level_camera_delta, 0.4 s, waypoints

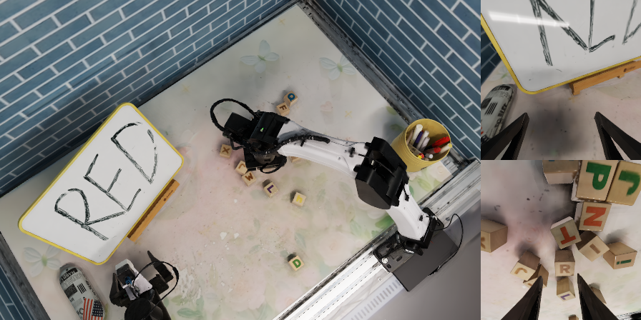R 56 1053 289, 1 100 0, 99 -1 13, 48. L -272 1034 14, -50 44 74, 84 3 55, 94. Camera 1107, -1 96 27, 100 1 0

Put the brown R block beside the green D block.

R505509494500502500506
